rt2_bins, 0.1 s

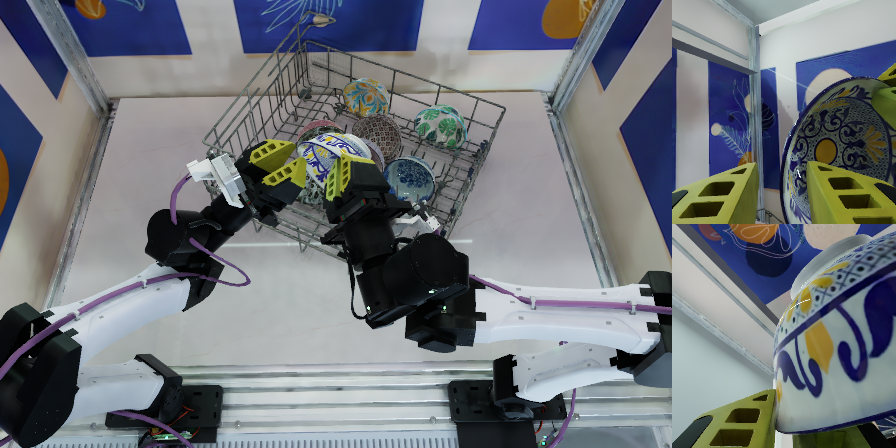R 201 -18 456, 95 25 17, -1 58 -81, 6. L 253 51 407, 40 -76 51, -88 -48 -3, 24. Camera -179 -4 938, 52 0 -86, -2 -100 -1

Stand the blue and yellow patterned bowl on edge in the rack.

0 128 128 128 127 128 129 255 128 128 128 128 128 127 189
